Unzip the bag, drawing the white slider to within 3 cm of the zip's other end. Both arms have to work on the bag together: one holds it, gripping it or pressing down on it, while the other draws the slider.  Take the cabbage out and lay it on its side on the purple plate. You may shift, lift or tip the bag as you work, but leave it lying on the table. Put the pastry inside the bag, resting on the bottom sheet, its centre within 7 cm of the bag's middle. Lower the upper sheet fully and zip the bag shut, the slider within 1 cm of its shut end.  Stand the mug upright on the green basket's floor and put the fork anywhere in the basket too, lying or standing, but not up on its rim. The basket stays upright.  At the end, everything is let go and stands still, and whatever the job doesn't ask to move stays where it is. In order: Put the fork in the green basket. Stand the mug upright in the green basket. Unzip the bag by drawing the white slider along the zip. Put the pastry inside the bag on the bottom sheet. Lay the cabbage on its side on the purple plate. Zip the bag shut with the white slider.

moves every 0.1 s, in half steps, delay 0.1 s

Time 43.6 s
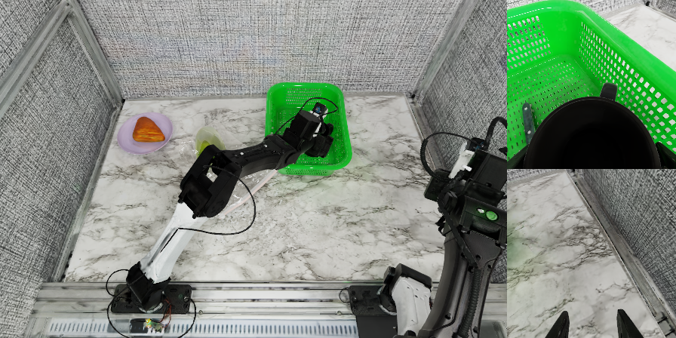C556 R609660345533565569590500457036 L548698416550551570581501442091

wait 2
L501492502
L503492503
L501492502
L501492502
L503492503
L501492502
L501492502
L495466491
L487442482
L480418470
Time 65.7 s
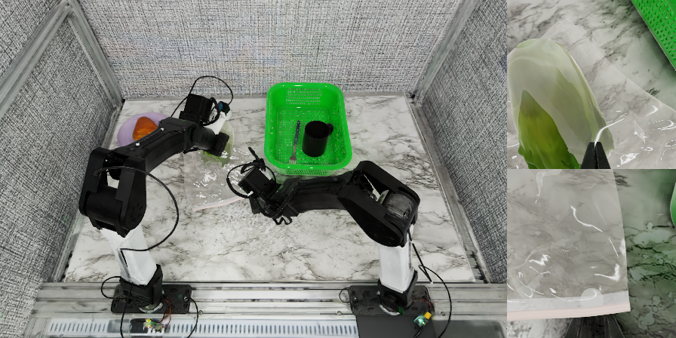C556 R501716368485581556596499527015 L471692402531582549586498449000

R501488510507506502490 L483512504498494507500
R501488510507504502490 L483512504498494507500
R501490510506504500490 L483512504498494507500
R501490510506504500490 L483512504498496507500
R499490508506504500490 L483512504498496507500
R499492508 L483512504498496507500
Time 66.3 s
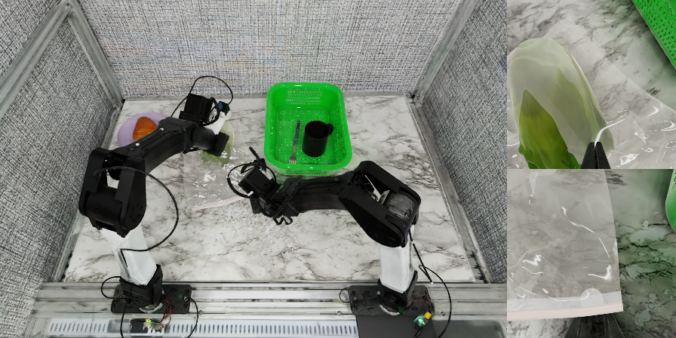C556 R502716368486581556597499525015 L471692402530582549586498449000

R499492508 L483512504498496507500
R498492510 L483512504498496507500
R497492508 L484512503498496507500
R495492507 L484512503498496507500
R492492507 L484514503498496507500
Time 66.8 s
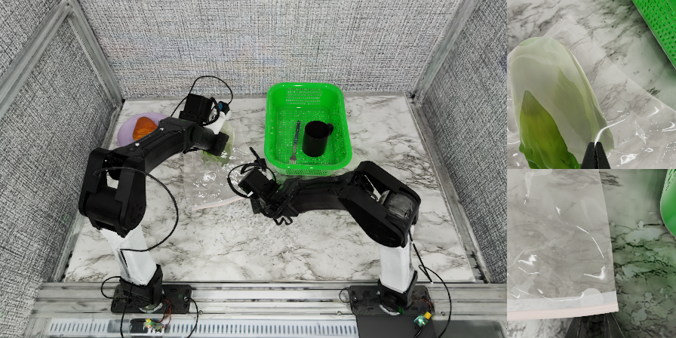C556 R503716368488581557597497524015 L471692402530582549586498449000

R492492507 L484514503498496507500
R492494507 L484514503498496507500
R493492504501500504516 L484514503497496505500
R493490504501498504516 L484514503497496505500
R489480496504492499515 L484484503497496505500
R480486477498480494500 L485450505500496506500
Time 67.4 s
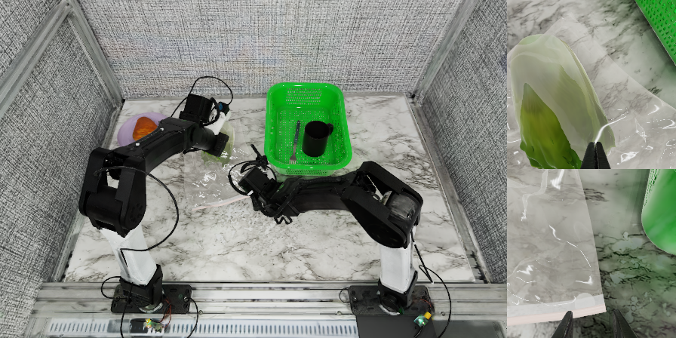C556 R504711370491577563598495520029 L471693401530582548586498450000

R481512469491478492500 L485450505500496506500
R477526461489468481505 L477432507504490502507
R476534460490458469505 L473414515513486497507
R474532457493452461507 L450408519520474496515
R474530457496448459500 L430402523529462494512
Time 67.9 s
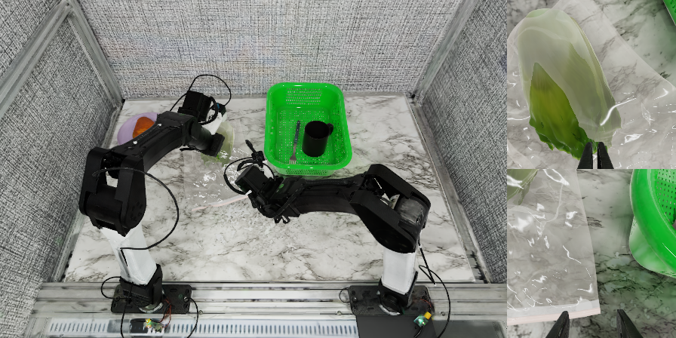C556 R503704371493571570596485525036 L465693398522588542589499454006

R479536463491458468500 L447402527532468491507
R480536464491458468500 L448398531536466490512
R479534466493456464500 L446396538542464490512
R477534467491460471500 L457400539542470490506
R474534464491458468508 L446394544546466489512
